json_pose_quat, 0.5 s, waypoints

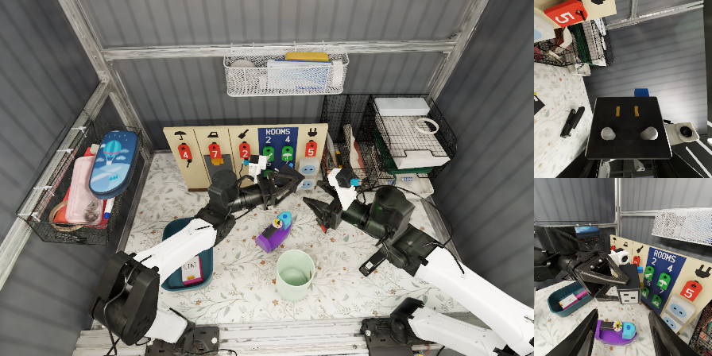R 273 -69 336, 65 75 -12, 75 -66 -1, 59. L 318 -15 314, 29 -96 1, -19 -5 98, 48. Camera -112 57 900, 61 -1 -79, -4 -100 -2
{"right": {"position": [0.273, -0.069, 0.336], "rotation": [0.276, -0.682, -0.307, -0.603], "gripper": 0.059}, "left": {"position": [0.318, -0.015, 0.314], "rotation": [0.689, 0.703, 0.033, 0.172], "gripper": 0.048}}

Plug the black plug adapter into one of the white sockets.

{"right": {"position": [0.295, -0.055, 0.340], "rotation": [0.265, -0.673, -0.287, -0.628], "gripper": 0.060}, "left": {"position": [0.326, -0.005, 0.331], "rotation": [0.710, 0.690, 0.122, 0.074], "gripper": 0.004}}
